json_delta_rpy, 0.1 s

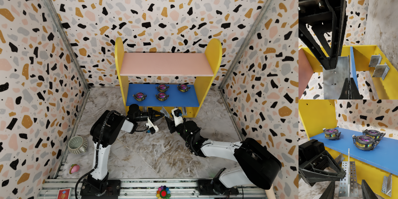R 337 -64 179, 85 49 -17, 50 -87 0, 41. L 363 -29 154, 9 -100 0, 0 0 -100, 2. Camera -116 65 880, 64 -1 -77, -1 -100 1

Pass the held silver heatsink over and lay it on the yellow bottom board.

{"right": {"position": {"x": 0.1, "y": -0.4, "z": 0.1}, "rotation": {"roll": 0.0, "pitch": -0.2, "yaw": 0.0}, "grip": 0.42}, "left": {"grip": 0.00}}
